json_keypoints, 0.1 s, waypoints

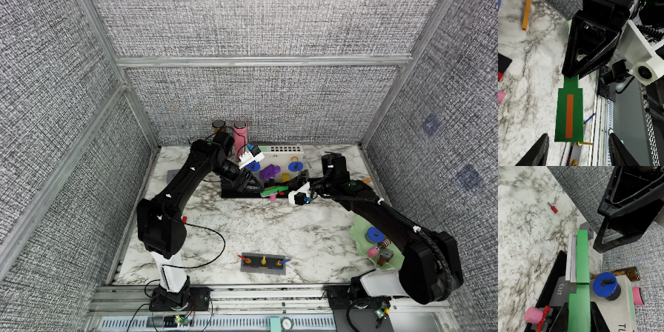R 305 -59 243, 20 91 -36, 60 18 78, 17. L 294 32 268, -21 -84 -50, -78 -16 60, 55. Camera -118 64 887, 63 0 -78, -1 -100 -1
{"right": {"points": [281.0, -168.6, 286.3, 293.5, -62.7, 228.1, 315.8, -55.9, 257.2]}, "left": {"points": [319.8, 132.5, 328.5, 264.9, 25.9, 290.7, 323.5, 38.1, 245.6]}}

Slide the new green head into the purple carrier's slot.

{"right": {"points": [272.7, -168.1, 268.3, 296.8, -58.1, 225.6, 310.9, -57.5, 239.8]}, "left": {"points": [326.9, 164.3, 322.8, 271.2, 57.6, 286.0, 330.3, 69.9, 239.6]}}
